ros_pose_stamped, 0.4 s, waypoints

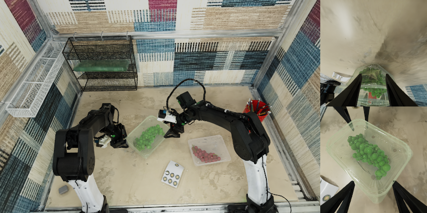R 377 29 86, -1 69 -72, 100 -4 -5, 81. L 330 234 59, 3 -37 -93, 98 19 -4, 52. Camera -113 65 878, 63 -1 -78, -3 -100 -2
right_pose: {position: {x: 0.3772, y: 0.0287, z: 0.0858}, orientation: {x: -0.675, y: -0.637, z: -0.253, w: 0.273}}
right_gripper: {position: 0.0807}
left_pose: {position: {x: 0.3301, y: 0.2344, z: 0.0588}, orientation: {x: 0.624, y: 0.759, z: -0.134, w: 0.132}}
left_gripper: {position: 0.0515}

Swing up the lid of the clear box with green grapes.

right_pose: {position: {x: 0.3722, y: 0.0545, z: 0.1021}, orientation: {x: -0.669, y: -0.633, z: -0.250, w: 0.298}}
right_gripper: {position: 0.0757}
left_pose: {position: {x: 0.3319, y: 0.2113, z: 0.0555}, orientation: {x: 0.639, y: 0.738, z: -0.149, w: 0.156}}
left_gripper: {position: 0.0518}
